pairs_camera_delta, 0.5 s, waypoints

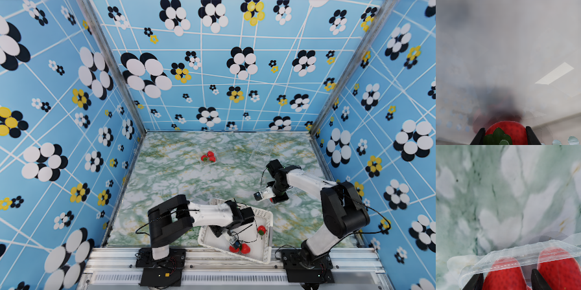R 283 270 907, 1 64 77, -24 -75 62, 44. L -4 369 829, -26 43 86, -75 47 -46, 36. Camera 900, 0 -64 -77

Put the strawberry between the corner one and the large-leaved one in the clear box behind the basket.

R: position x=-3 y=-46 z=-50 rotation rx=+0.6 ry=-1.1 rz=+0.3 grip=+2 | L: position x=+0 y=-41 z=-54 rotation rx=+0.2 ry=-1.0 rz=-0.5 grip=-7
